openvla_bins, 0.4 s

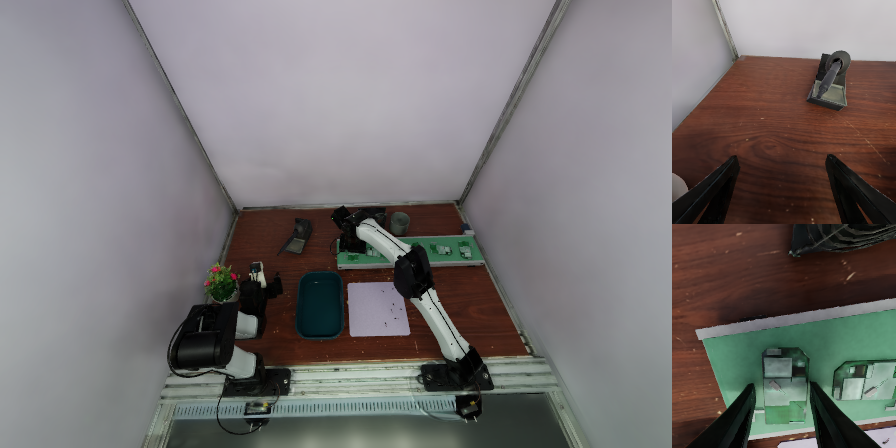R 72 109 1014, 7 45 89, 99 8 -12, 51. L -271 203 929, -9 -44 89, 99 -11 5, 86. Camera 898, -3 -64 -77

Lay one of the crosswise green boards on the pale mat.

128 128 128 129 129 128 126 128 128 128 128 128 128 255
